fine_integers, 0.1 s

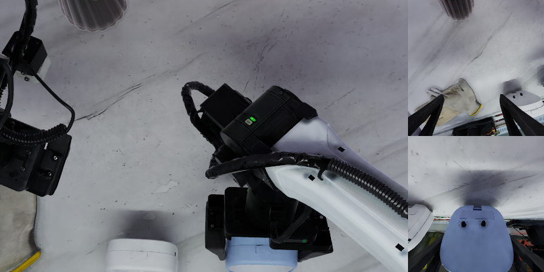R 139 -71 71, -54 1 -84, 1 -100 -2, 91. L 257 214 151, 25 -9 -97, -34 -94 0, 94. Camera 154 0 753, 19 1 -98, 4 -100 0
13871,-7075,7065,-29963,-245,8814,9072,25748,21354,15085,30261,-5333,4009,9370

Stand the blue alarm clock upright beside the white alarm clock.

13412,-7115,7363,-29775,-57,9402,7790,25760,21352,15087,30267,-5311,3991,9460
